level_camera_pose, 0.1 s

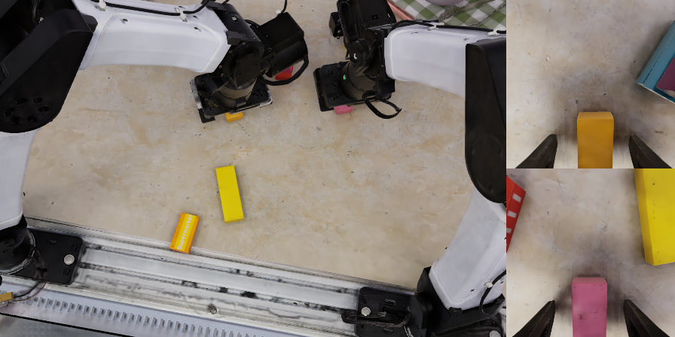R 160 700 448, -7 94 33, 98 1 21, 64. L -33 700 432, -10 94 32, 95 -1 31, 65. Camera 717, 1 92 40, 100 -1 0
R540675362493594533598501521064 L492675358490594532595499531065

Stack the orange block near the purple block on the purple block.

R540675362493594533598501521065 L492675358491594532595499531061
